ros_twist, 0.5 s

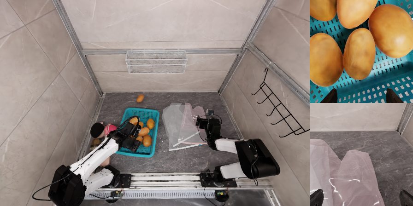R 374 -300 122, 94 -13 -32, -12 -99 5, 92. L 192 198 92, 27 -14 -95, -46 -89 0, 59. Camera -128 60 879, 65 0 -76, -1 -100 -1

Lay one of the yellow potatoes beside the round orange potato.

right_twist: {linear: {x: 0.000, y: 0.000, z: 0.000}, angular: {x: 0.00, y: 0.00, z: 0.00}}
right_gripper: {position: 0.092}
left_twist: {linear: {x: 0.017, y: -0.009, z: -0.061}, angular: {x: -0.01, y: 0.00, z: 0.00}}
left_gripper: {position: 0.059}
